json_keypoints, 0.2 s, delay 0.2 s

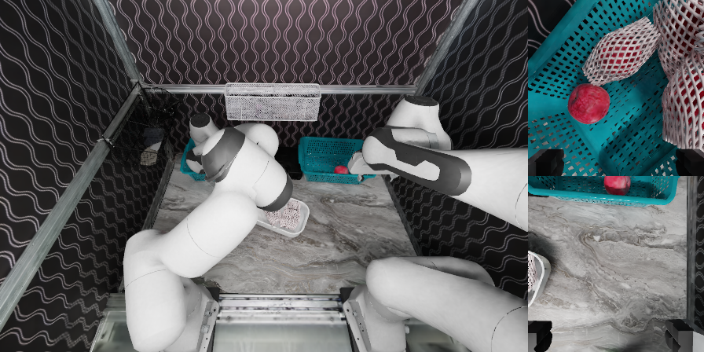R 329 -310 319, -2 -1 -100, -2 -100 1, 78. L 608 319 149, 33 13 -93, -66 -68 -33, 78. Camera -124 61 886, 63 0 -78, 0 -100 0
{"right": {"points": [331.5, -308.9, 439.4, 329.6, -260.9, 319.0, 327.5, -358.9, 319.8]}, "left": {"points": [568.0, 303.7, 261.1, 575.6, 286.1, 133.0, 640.0, 352.6, 165.1]}}

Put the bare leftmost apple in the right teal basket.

{"left": {"points": [598.2, 314.2, 245.8, 611.2, 301.8, 117.5, 675.7, 364.9, 155.2]}}
